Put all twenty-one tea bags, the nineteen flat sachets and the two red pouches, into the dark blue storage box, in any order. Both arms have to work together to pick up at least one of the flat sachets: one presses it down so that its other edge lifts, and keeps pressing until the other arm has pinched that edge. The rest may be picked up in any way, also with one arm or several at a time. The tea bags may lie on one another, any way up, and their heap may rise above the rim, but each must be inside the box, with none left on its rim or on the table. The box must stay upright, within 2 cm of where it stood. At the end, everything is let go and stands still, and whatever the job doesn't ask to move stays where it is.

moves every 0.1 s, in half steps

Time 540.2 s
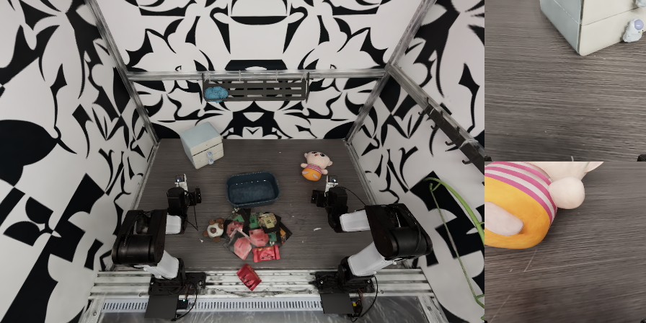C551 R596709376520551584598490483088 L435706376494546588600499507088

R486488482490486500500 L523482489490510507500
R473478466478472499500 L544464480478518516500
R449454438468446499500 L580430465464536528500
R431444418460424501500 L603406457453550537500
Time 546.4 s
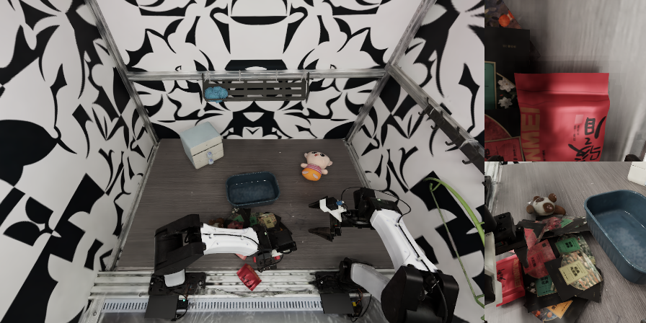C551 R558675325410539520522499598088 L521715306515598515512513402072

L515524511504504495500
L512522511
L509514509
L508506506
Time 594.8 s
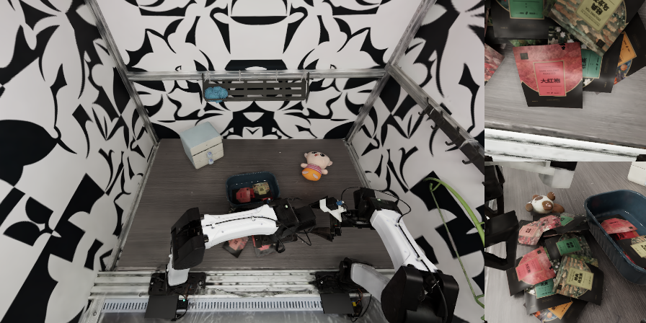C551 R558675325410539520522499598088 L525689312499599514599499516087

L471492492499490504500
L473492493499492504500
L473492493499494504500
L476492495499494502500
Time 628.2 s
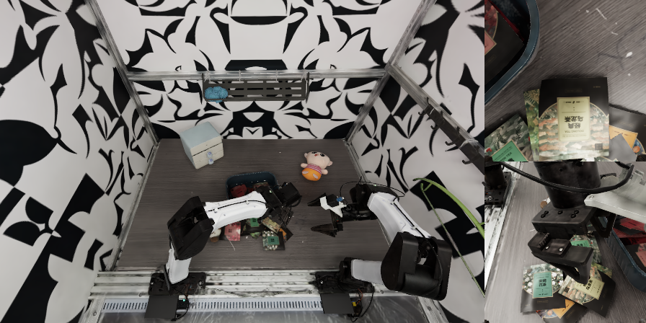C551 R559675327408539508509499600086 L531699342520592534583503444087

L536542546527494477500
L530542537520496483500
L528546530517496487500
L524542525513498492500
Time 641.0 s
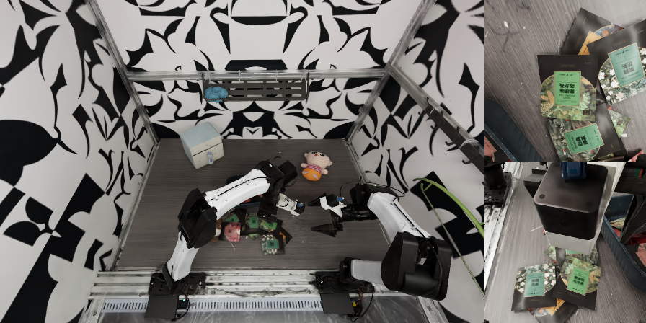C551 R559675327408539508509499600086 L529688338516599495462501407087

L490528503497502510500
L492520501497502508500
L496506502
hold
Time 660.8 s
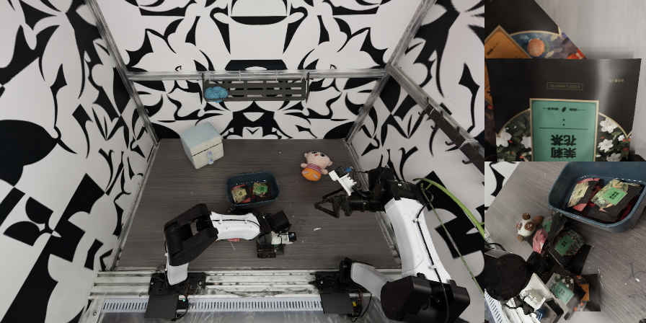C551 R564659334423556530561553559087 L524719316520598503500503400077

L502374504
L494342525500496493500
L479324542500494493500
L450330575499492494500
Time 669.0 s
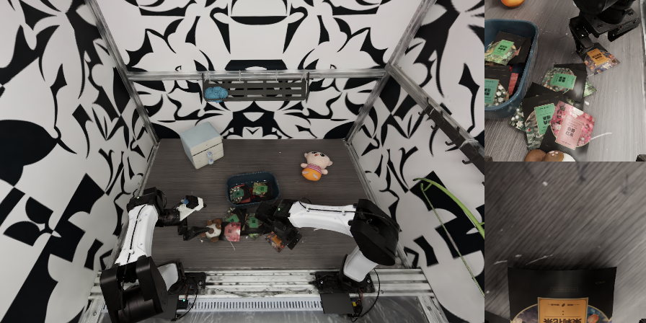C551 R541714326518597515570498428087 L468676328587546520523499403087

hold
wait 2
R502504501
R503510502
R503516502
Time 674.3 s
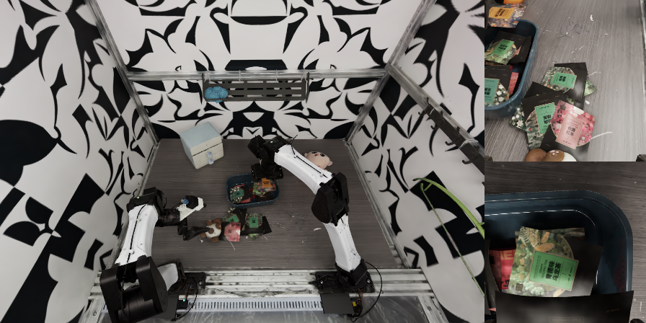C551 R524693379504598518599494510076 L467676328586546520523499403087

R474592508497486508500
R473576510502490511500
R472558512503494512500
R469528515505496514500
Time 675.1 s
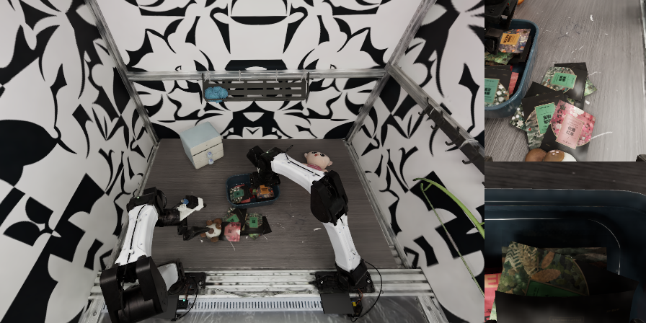C551 R523707380503598518599494514076 L467676328586546520523499403087

R483500500499498509500
R484496501500498507500
R489496502
R490496503
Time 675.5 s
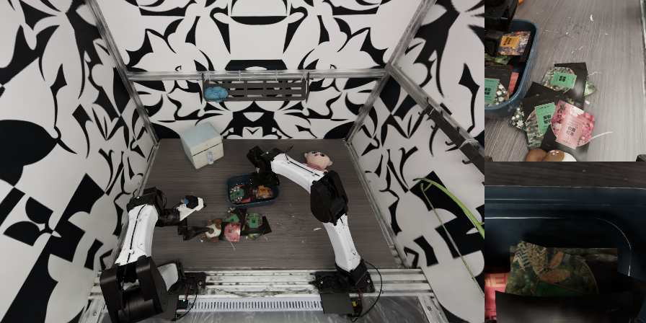C551 R521707379500598517599497515076 L467676328586546520523499403087

R495496504
R498496503
R498496503
R498496503
R498496503
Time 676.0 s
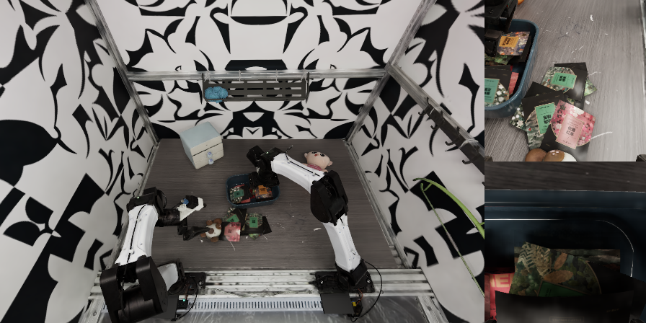C551 R521707380500598518599498515076 L467676328586546520523499403087

hold
hold
R503504500
R503504500
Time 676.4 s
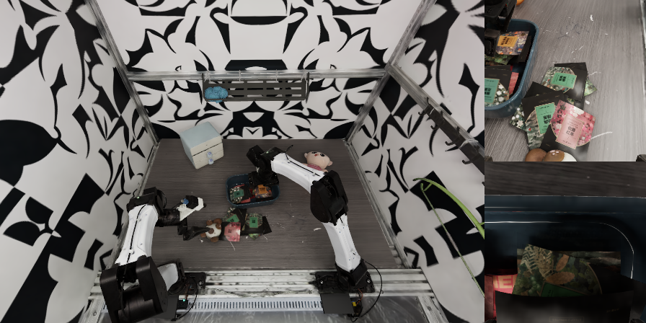C551 R521707380499598518599498515076 L467676328586546520523499403087

hold
hold
hold
hold
R501498498500500500514 L507506500501504516500
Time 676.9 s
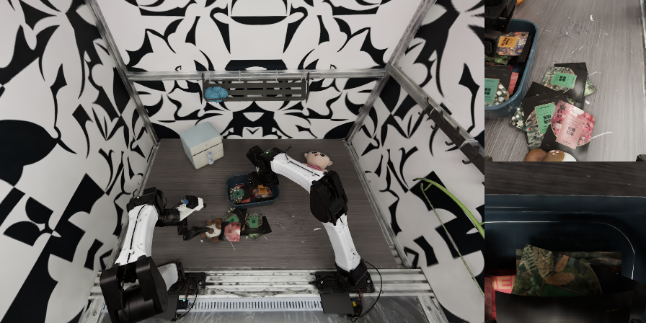C551 R521707380499598518599498515078 L467676328586547520523499403087

R501498498500500500511 L516512502502506531500
R502468497500500500507 L528520506503514557500
R502436497 L531526512503518577500
R515420479500484510500 L528536523501518590500
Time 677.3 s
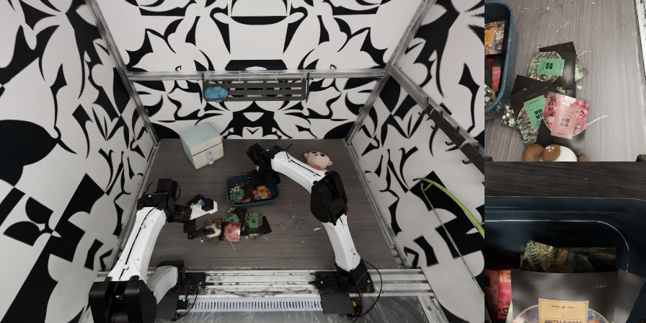C551 R520702381499598519599498516086 L474678326574567509506506400087

R532420456500468520500 L522544531500514599500
R558434414502442534500 L515550533497512599500
R568426401511426550500 L510548534498512598500
R562420402526414566500 L497538528499508583500
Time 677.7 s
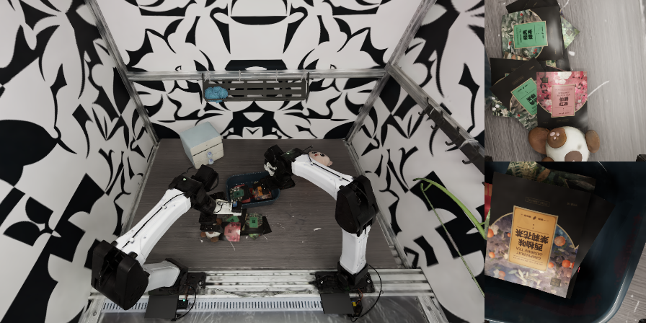C551 R534696366484598512592510537086 L482683329537593497487502401087

R544418409537406574500 L490528520499506569500
R536428407548404577500 L480516510501500546500
R532434402553402576500 L479510505503498527500
R534436396561406576500 L481506499504498515500
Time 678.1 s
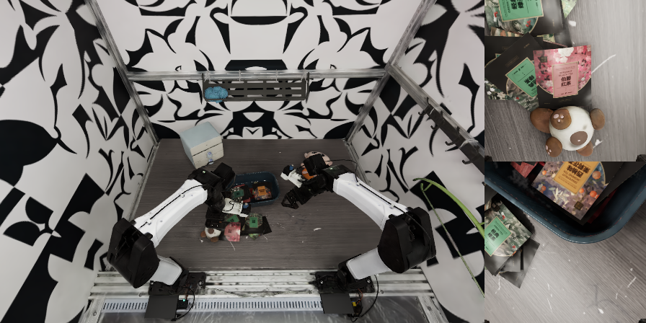C551 R547688351449585514565528571086 L481686331517599496485498401087

R535432392568408577500 L488502499503498510500
R535432387573416576500 L493502500502500507500
R534434382576422575500 L496502499
R523442390566436566500
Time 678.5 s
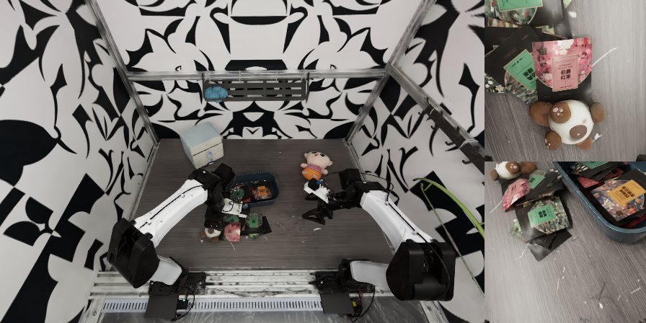C551 R558681338422561515531516594086 L480686331514599496485498401087

R512448402556446558500
R495456425540462547500
R484466444524476535500
R478472462514486525500
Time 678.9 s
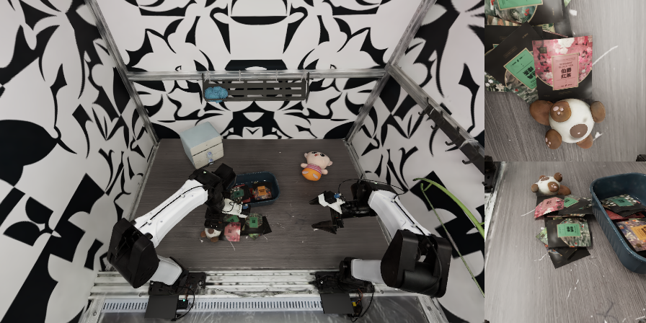C551 R561678330412547510512501599086 L480686331513599497485499401087

R483476473504494518500
R485482479498498516500
R486484482495502514500
R488488486495502511500
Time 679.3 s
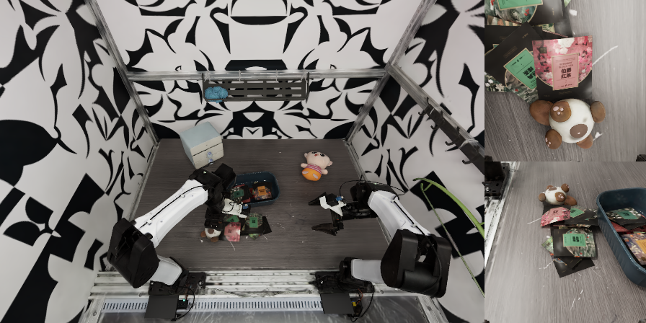C551 R560676328410542508508498600086 L480686331513599497485499401087

R493490490497502508500
R496492495
R497498498
R500500500
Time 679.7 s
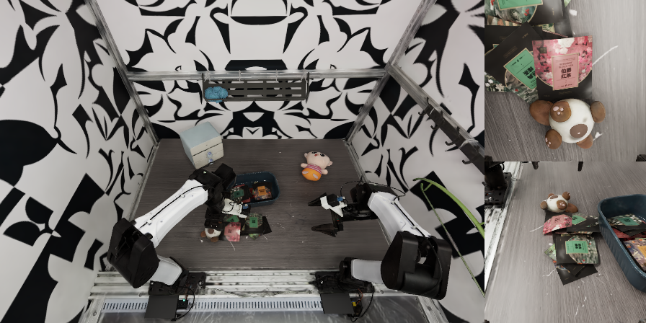C551 R559675327408539508509499600086 L480686331513599497485499401087

hold
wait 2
L506526495505500494500
L511552491511498488500
L519588484520498480500
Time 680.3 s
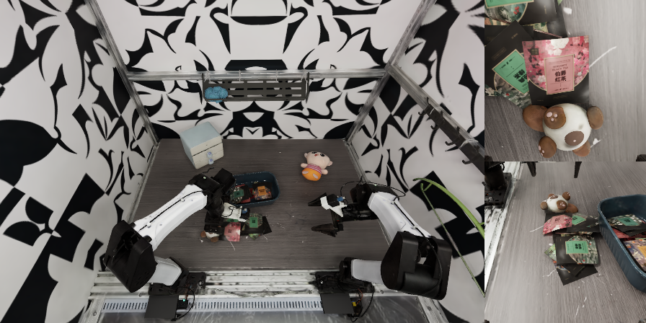C551 R559675327408539508509499600086 L479692328514599498484500401087

L531604491528496471500
L539590504532496469500
L546568519531494468500
L544534535527494473500
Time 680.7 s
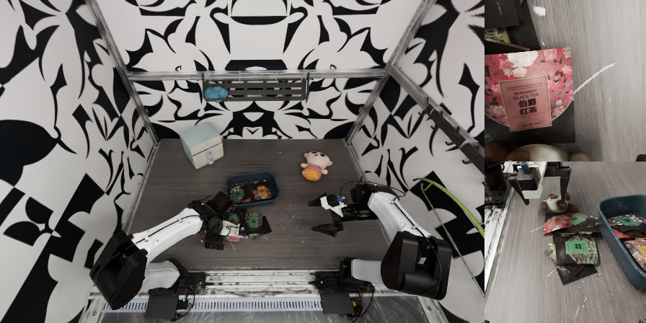C551 R559675327408539508509499600086 L480709323521598506485510402087

L536518539521494478500
L526510536513494485500
L517512527508494489500
L510512520503496492500
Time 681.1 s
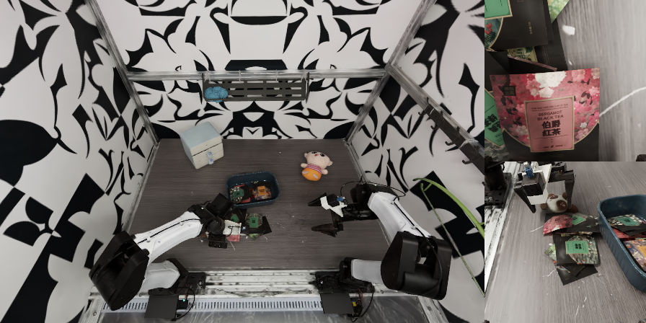C551 R559675327408539508509499600086 L483711326527595514487518402087

L507510510
L506506509
L504506508
L504506505
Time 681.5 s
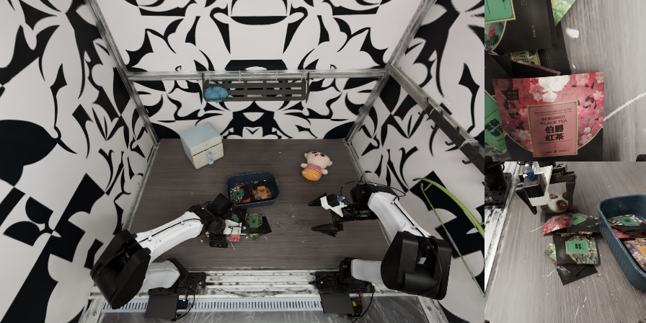C551 R559675327408539508509499600086 L484711327528595514487518402087

L502506504
L500506503
L500504503
hold
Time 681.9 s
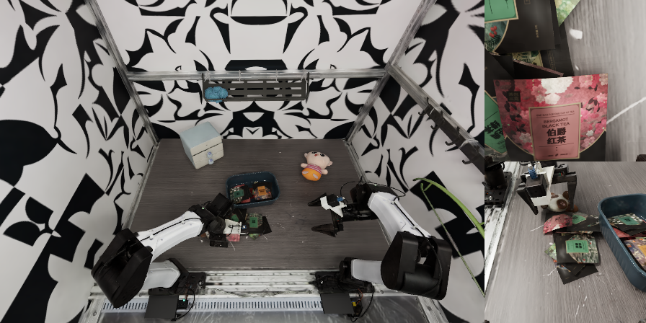C551 R559675327408539508509500600086 L484712327529595514488518402087

hold
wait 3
L499504504
L500508510
L502512511
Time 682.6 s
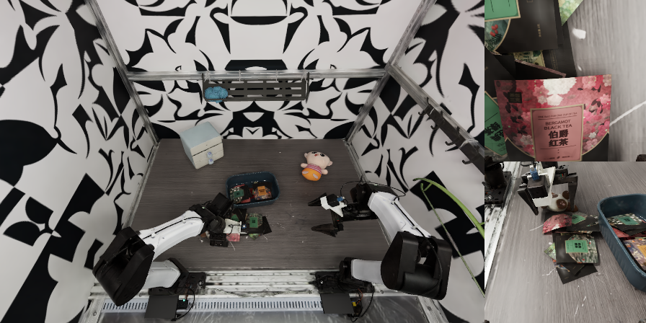C551 R559675327408539508509499600086 L484713328528595513489517402087

L503514510
L504514508
L502514507
L501514506
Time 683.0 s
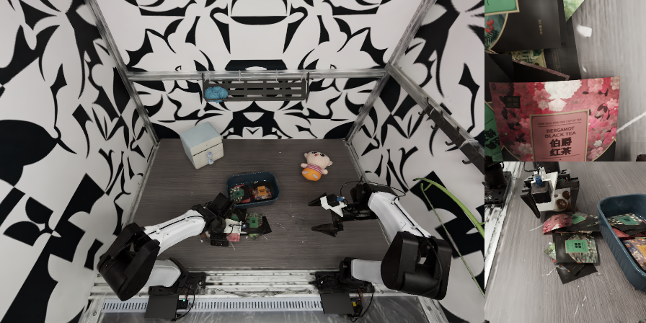C551 R559675327408539508509499600086 L484715329528595513490517402087

L501512506
L502512504
L504510505
L500512503
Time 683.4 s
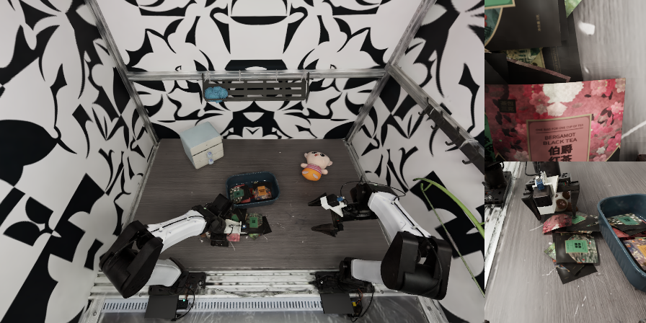C551 R559675327408539508509499600086 L484717329528595513490517402087

L499512502
L497512500
L498512499
L500510500
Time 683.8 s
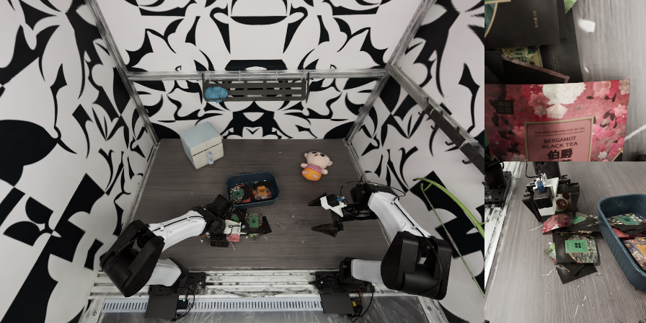C551 R559675327408539508509499600086 L484718329529595513491517402087

L500510500
L498510499503504502495
L498510499503504502495
L497510500503504502495
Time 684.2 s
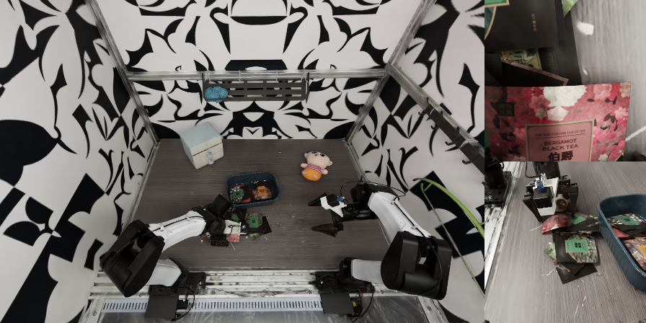C551 R559675327408539508509499600086 L484718329530594513490517402082

L496508502503502502495
L496508502504502505495
L496508502504502505495
L495508504504502505495
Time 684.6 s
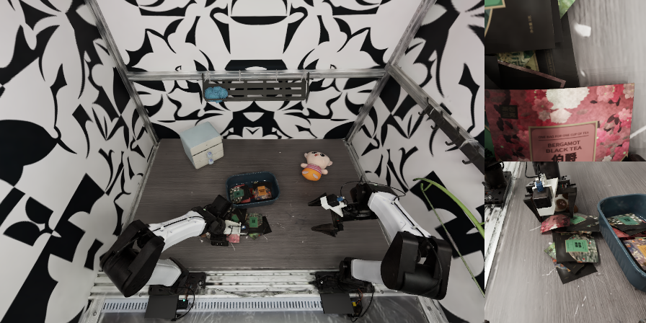C551 R559675327408539508509499600086 L484719329531594513490516402077

L494508505504500505495
L494508505504500505495
L495508504504502505509
L495508504504502505500
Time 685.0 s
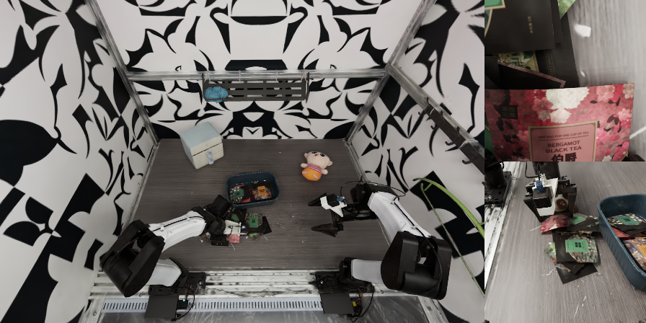C551 R559675327408539508509499600086 L484719329531594513490516402076

L495508504504502505500
L495508504504502505500
L495508504504502505500
L495508504504502505500
L495508504504502505500
L495508504504502505500
L495508504504502505500
L513492499504502505500
L530478497504502505500
L532452494504500505500
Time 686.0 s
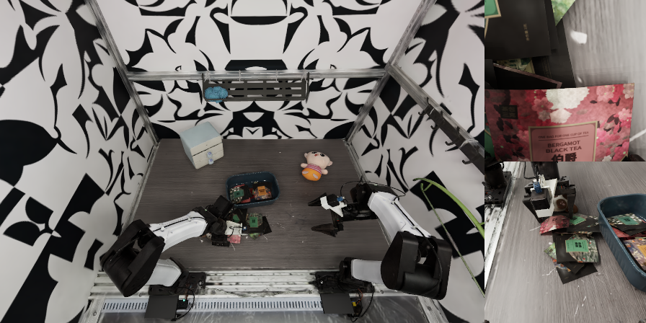C551 R559675327408539508509499600086 L486718328530595512488517402077

L531426491
L517394500503494502500
L506372502502494504500
L504356532496494509500
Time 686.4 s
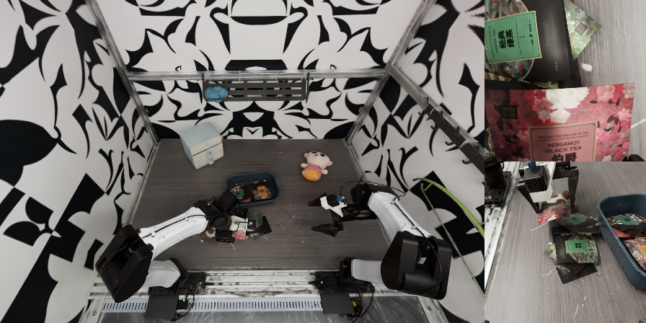C551 R559675327408539508509499600086 L491703329531594514488518402077

L505352558488494516500
L511390604479494522500
L509436630473496527500
L511480641470500528500
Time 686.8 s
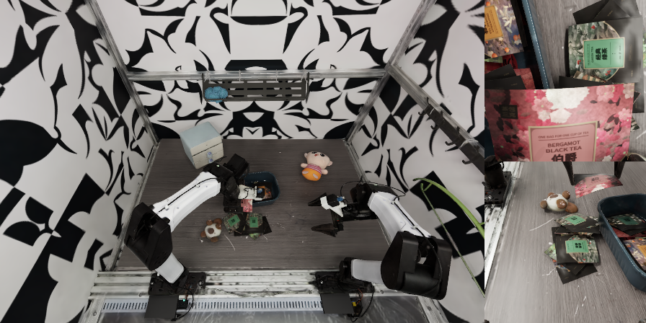C551 R559675327408539508509499600086 L497686352524597510494512401077

L515494642470504525500
L515516612476506520500
L509536583479506515500
L495568524482506511500
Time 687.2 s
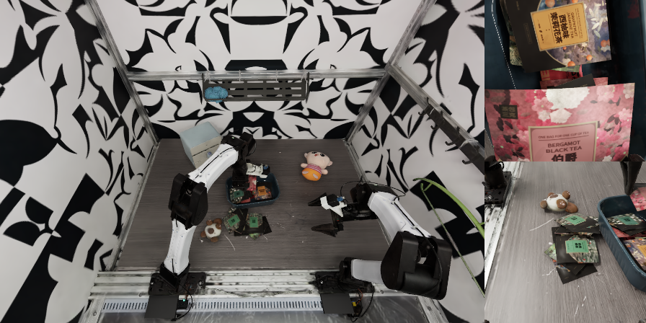C551 R559675327408539508509499600086 L502692375516599502494503400077

L491582496486506509500
L491570486494506505500
L498554496
L504526505
